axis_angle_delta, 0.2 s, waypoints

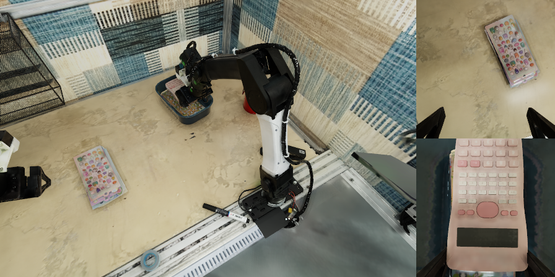R 464 -248 66, 45 7 -89, 15 -99 -1, 84. L 267 280 204, 39 -14 -91, -34 -94 0, 94. Camera -136 7 701, 51 -28 -81, -49 -87 0

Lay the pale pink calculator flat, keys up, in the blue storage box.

right position: -0.1 0.2 -1.7; rotation: 0.04 -0.98 -0.18 0.5; gripper: 4.3
